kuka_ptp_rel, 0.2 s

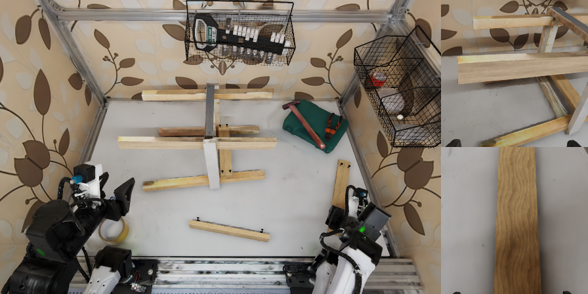R joints -40 31 16 -36 -13 -14, 176 -400 64, 62 -21 -75, -35 -94 -2, 64. L joints -9 18 51 -51 4 -3, 169 260 315, 93 -25 -28, -24 -97 7, 67. Camera -98 -1 873, 55 1 -83, 2 -100 0

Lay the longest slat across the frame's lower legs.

R: PTP_REL {A1 -0.06, A2 -1.11, A3 -0.59, A4 0.08, A5 0.45, A6 0.33}
R: GRIP(65.0)
L: GRIP(68.2)
